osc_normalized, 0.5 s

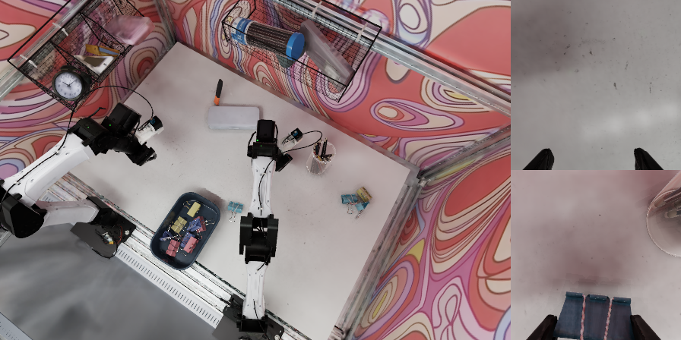R 520 -101 53, 46 -21 -86, -39 -92 2, 50. L 265 279 137, 27 -8 -96, -26 -97 1, 56. Camera 156 -215 1037, 26 16 -95, 53 -85 0

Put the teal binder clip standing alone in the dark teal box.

[-0.401, 0.157, 0.078, -0.010, 0.129, 0.509, -0.02, 0.000, 0.000, 0.000, 0.000, 0.000, 0.000, -0.21]
